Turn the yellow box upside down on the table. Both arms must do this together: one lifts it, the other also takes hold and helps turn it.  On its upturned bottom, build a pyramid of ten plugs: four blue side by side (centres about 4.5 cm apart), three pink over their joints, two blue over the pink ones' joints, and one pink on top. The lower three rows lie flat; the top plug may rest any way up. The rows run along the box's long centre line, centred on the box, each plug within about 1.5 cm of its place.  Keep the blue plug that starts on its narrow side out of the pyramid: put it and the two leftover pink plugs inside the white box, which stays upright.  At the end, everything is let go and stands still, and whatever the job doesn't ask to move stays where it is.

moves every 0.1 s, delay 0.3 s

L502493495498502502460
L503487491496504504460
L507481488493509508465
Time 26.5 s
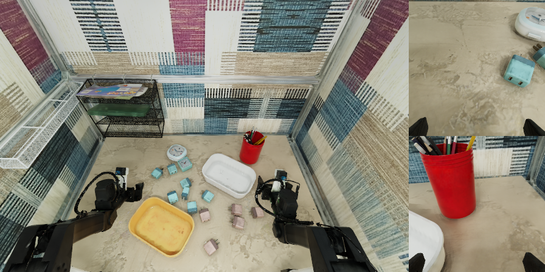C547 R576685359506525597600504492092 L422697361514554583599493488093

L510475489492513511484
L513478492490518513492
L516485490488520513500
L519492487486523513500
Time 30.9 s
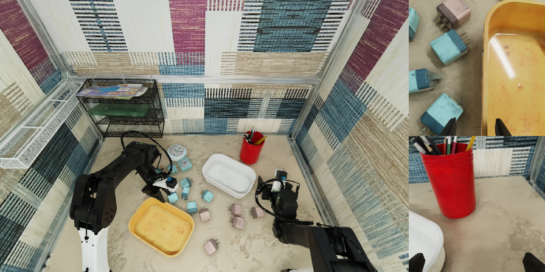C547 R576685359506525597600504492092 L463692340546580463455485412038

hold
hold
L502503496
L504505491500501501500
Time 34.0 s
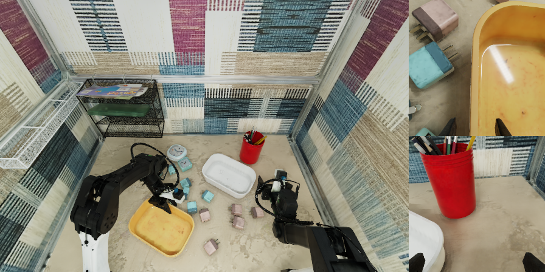C547 R576685359506525597600504492092 L469700332546579461454484413027

R469483489505483520500 L500501499499500501495
R461487482503480521500 L500501499499500501495
R456485477503478520500 L499492498500500500495
R454482477504477520500 L499484496501499499495
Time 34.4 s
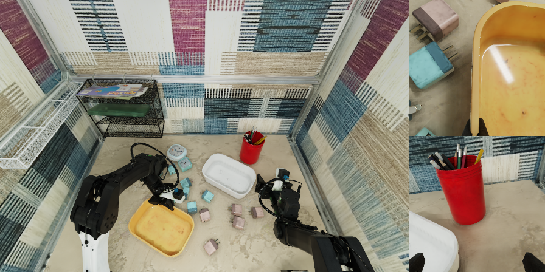C547 R572681358498522598599515499092 L469700332546579461454484413006

R463487483502482515500 L499483495
R463487482501482514500 L500470497503498496495
R462483480501480514500 L502459498505497494495
R469486482501484512500 L502464499504497494495
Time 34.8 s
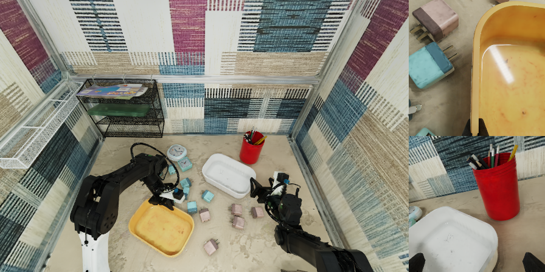C547 R562678353476517596593532518092 L469700332546580461454484413006

R467488480499482512500 L503460502506496492495
R464490478498480513500 L503457507507496491495
R470491482499483510500 L502465507506496492495
R468491480498482511500 L501461511508495491495
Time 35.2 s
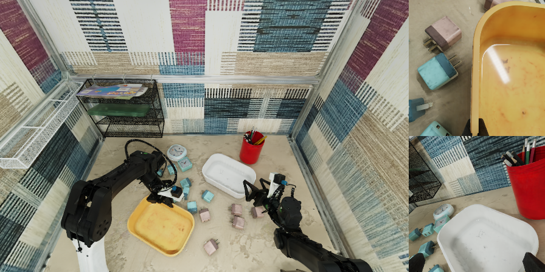C547 R552673349459511591584543533092 L470692332550580466454490411006

R465489478498480512500 L500460512509494489495
R459487473497476513500 L500456516511493488495
R458485472497474513500 L500454519513493487495
R458486471496473512500 L501454521514493487495
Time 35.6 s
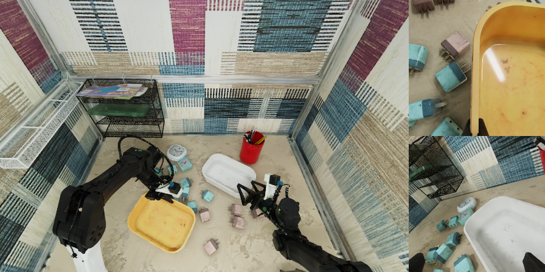C547 R543672344444509582573552544092 L470684333555578472456498410006

R458486472496473511500 L502456522515493486495
R457485473495472510500 L501458521515493486495
R458481474496472510500 L500459520516492486495
R459478476497472510500 L499461517516492486495
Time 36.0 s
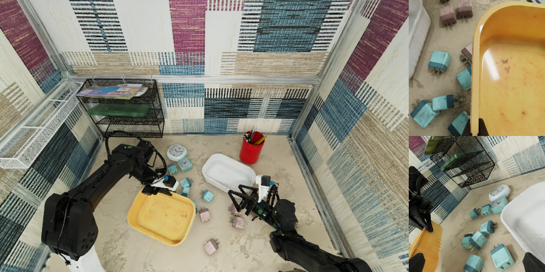C547 R531670337425504566554562557092 L470674337564575482462510408006

R461480477497474509500 L498465514516493487495
R472483483498480506500 L499474511512495490495
R476484485498482505500 L498479511512495490495
R479485488498483505500 L498482509511495491495
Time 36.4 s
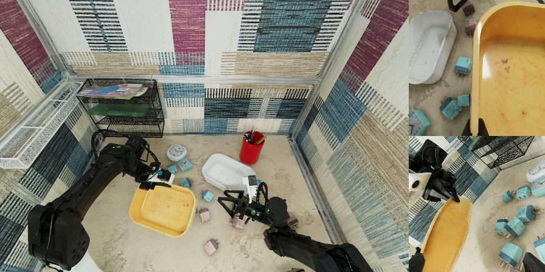C547 R516668330409500540528572563092 L469664341573568497471527408006

R478488489497483504500 L496483508511495491495
R483490491498487503500 L498481509511496492495
R486491494499489503500 L498482510511496492495
R488492497499490503500 L498485509510497493495
